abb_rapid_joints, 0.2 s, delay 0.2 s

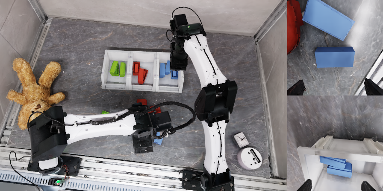R joints 20 137 132 -75 3 106, 476 -142 112, 18 3 -98, -98 -5 -18, 70. L joints -67 110 81 -61 0 9, 134 -28 67, -1 0 -100, -97 -23 1, 87. Camera -28 -41 878, 39 3 -92, 11 -99 2
T_ROB_R: MoveAbsJ [20.4,136.7,131.8,-74.6,3.1,106.1], vmax, fine, tool0;
T_ROB_R: g_MoveTo 70.5;
T_ROB_L: MoveAbsJ [-67.4,109.9,80.8,-60.9,0.2,8.6], vmax, fine, tool0;
T_ROB_L: g_MoveTo 87.5;

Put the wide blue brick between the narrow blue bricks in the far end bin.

T_ROB_R: MoveAbsJ [20.3,137.5,133.3,-76.2,2.5,105.6], vmax, fine, tool0;
T_ROB_R: g_MoveTo 70.4;
T_ROB_L: MoveAbsJ [-67.6,109.9,80.9,-60.9,0.2,8.9], vmax, fine, tool0;
T_ROB_L: g_MoveTo 88.0;
